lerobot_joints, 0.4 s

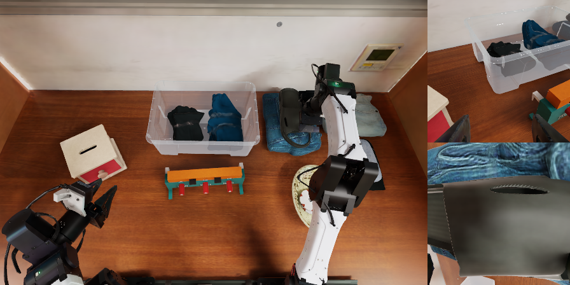R joints -10 137 133 -65 -3 82, 542 -339 131, 36 -2 -93, -93 4 -36, 95. L joints 39 38 25 -18 60 27, 250 265 219, 88 -39 -27, -40 -92 1, 45. Camera 60 -15 820, 47 -1 -88, 0 -100 1
{"right_j1.pos": -10.3, "right_j2.pos": 137.2, "right_j3.pos": 133.5, "right_j4.pos": -65.2, "right_j5.pos": -2.5, "right_j6.pos": 82.3, "right_grip.pos": 99, "left_j1.pos": 39.1, "left_j2.pos": 37.5, "left_j3.pos": 25.2, "left_j4.pos": -17.9, "left_j5.pos": 59.7, "left_j6.pos": 27.1, "left_grip.pos": 47}

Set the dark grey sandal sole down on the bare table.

{"right_j1.pos": -10.3, "right_j2.pos": 135.6, "right_j3.pos": 130.4, "right_j4.pos": -66.2, "right_j5.pos": -2.6, "right_j6.pos": 81.9, "right_grip.pos": 100, "left_j1.pos": 39.1, "left_j2.pos": 37.5, "left_j3.pos": 25.2, "left_j4.pos": -17.9, "left_j5.pos": 59.7, "left_j6.pos": 27.1, "left_grip.pos": 48}
